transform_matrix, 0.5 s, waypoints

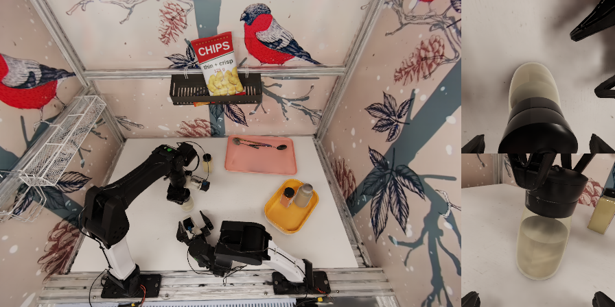R 232 112 45, 91 40 -12, 42 -90 13, 87. L 305 140 130, 1 1 -100, -99 12 -1, 81. Camera -124 -55 883, 65 0 -76, -2 -100 -1
right matrix: 0.052 0.416 0.908 0.232 0.171 -0.899 0.402 0.112 0.984 0.135 -0.118 0.045; gripper: 0.087
left matrix: -0.121 -0.993 0.014 0.305 -0.993 0.121 0.014 0.140 -0.016 -0.012 -1.000 0.130; gripper: 0.081

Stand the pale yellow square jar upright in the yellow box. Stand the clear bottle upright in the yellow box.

right matrix: 0.153 0.282 0.947 0.266 0.044 -0.959 0.279 0.031 0.987 -0.001 -0.159 0.109; gripper: 0.081
left matrix: -0.012 -1.000 0.015 0.302 -0.995 0.011 -0.099 0.164 0.098 -0.016 -0.995 0.170; gripper: 0.082
